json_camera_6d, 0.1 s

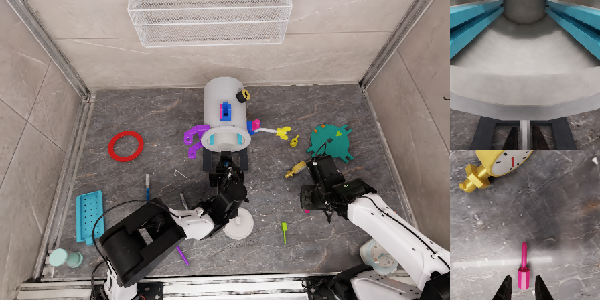R 267 152 799, 1 21 98, 100 3 -1, 22. L 3 27 815, -2 -78 63, 100 -2 0, 11. Camera 838, 0 -45 -89
{"right": {"position": [0.267, 0.152, 0.799], "rotation": [0.030, -0.977, 0.210, 1.000, 0.028, -0.014], "gripper": 0.022}, "left": {"position": [0.003, 0.027, 0.815], "rotation": [-0.017, -0.630, -0.777, 1.000, -0.024, -0.002], "gripper": 0.011}}

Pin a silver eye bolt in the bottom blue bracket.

{"right": {"position": [0.267, 0.151, 0.801], "rotation": [0.034, -0.978, 0.205, 0.999, 0.032, -0.013], "gripper": 0.022}, "left": {"position": [0.003, 0.027, 0.815], "rotation": [-0.018, -0.629, -0.777, 1.000, -0.025, -0.003], "gripper": 0.000}}
